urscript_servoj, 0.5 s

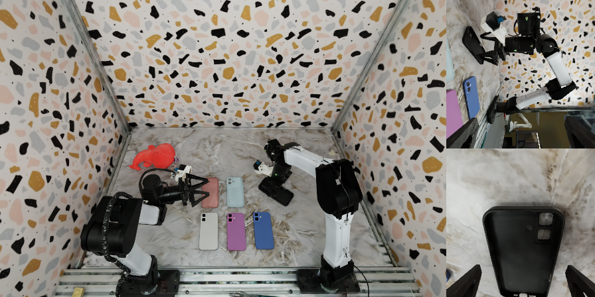R joints 20 120 86 -58 0 -30, 359 -177 32, -2 -1 -100, 76 -65 -1, 94. L joints -5 92 21 69 74 -89, 272 118 179, 19 -98 0, 1 1 100, 93. Camera -136 61 893, 64 -1 -77, -1 -100 1
servoj([0.3432, 2.0873, 1.5045, -1.0179, -0.0005, -0.5251]) # right
rq_move(1) # right
servoj([-0.0911, 1.5988, 0.3724, 1.2100, 1.2887, -1.5583]) # left
rq_move(3) # left

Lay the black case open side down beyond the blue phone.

servoj([0.3456, 2.0854, 1.4580, -0.9428, -0.0054, -0.5344]) # right
rq_move(0) # right
rq_move(0) # left
